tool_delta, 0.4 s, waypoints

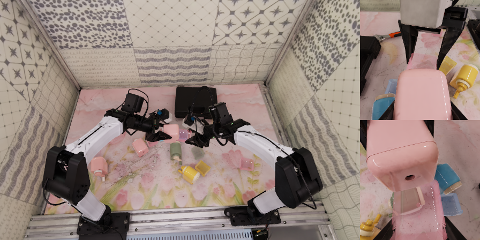R 43 749 405, -75 64 15, 22 3 98, 54. L -46 711 408, 84 54 3, 5 -2 -100, 54. Camera 906, 0 84 55, 100 0 0

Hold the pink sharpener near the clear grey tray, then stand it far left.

R507494504500500501480 L500500500500500500482
